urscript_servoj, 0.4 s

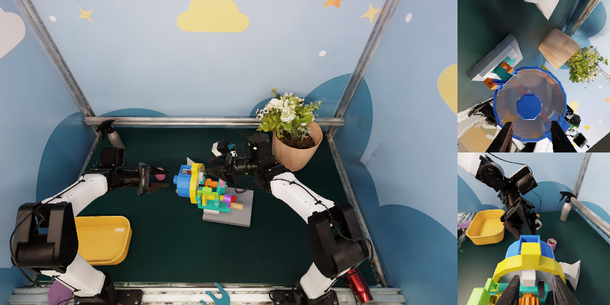R joints 24 94 66 4 -53 -23, 355 -6 245, 18 95 -26, 98 -17 3, 37. L joints 1 95 59 -22 65 -76, 359 161 165, 24 -90 -37, 70 -11 71, 41. Camera -117 -63 898, 63 0 -77, 0 -100 0
servoj([0.4156, 1.6484, 1.1486, 0.0641, -0.9337, -0.3932]) # right
rq_move(159) # right
servoj([0.0177, 1.6593, 1.0381, -0.3754, 1.1286, -1.3271]) # left
rq_move(147) # left

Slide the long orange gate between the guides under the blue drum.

servoj([0.4052, 1.6219, 1.1199, 0.0498, -0.9668, -0.4042]) # right
servoj([0.0304, 1.6558, 1.0432, -0.4265, 1.1593, -1.2824]) # left
rq_move(146) # left
